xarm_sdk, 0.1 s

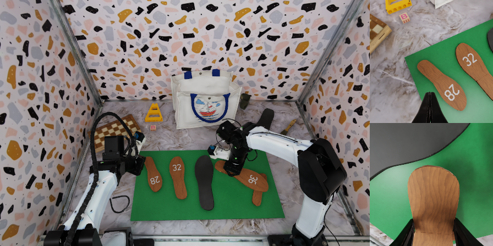R 277 -112 75, -1 0 -100, 88 -47 -1, 52. L 297 264 137, 58 -27 -77, -42 -91 0, 0. Camera -139 95 883, 64 -1 -77, -3 -100 -1
right.set_servo_cartesian([276.8, -112.2, 74.8, -179.4, 0.4, 62.1])
right.set_gripper_position(484)
left.set_servo_cartesian([296.9, 264.1, 137.1, -179.9, -39.8, -24.7])
left.set_gripper_position(0)

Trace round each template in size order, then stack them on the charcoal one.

right.set_servo_cartesian([267.2, -109.9, 85.1, -181.2, -0.4, 87.8])
right.set_gripper_position(106)
left.set_servo_cartesian([296.9, 264.1, 137.0, -179.9, -39.8, -24.7])
